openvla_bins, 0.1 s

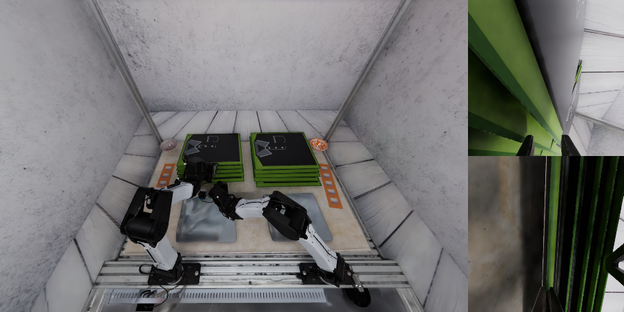R -81 149 869, -22 -45 87, -6 -88 -47, 4. L -99 56 862, 45 -29 85, 16 -90 -40, 22. Camera 801, -1 -66 -75

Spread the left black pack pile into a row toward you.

128 128 128 128 128 128 0 128 128 128 128 128 128 57
